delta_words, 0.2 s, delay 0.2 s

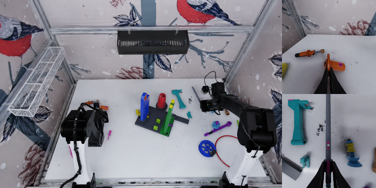R 380 813 585, -8 88 46, 99 1 15, 20. L -258 834 582, -14 26 96, 99 3 14, 6. Camera 876, 0 76 65, 100 0 0

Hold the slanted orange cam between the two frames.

R right 0 tipaway 0 close 5 L right 1 down 1 away 3 tipaway 0 close 6
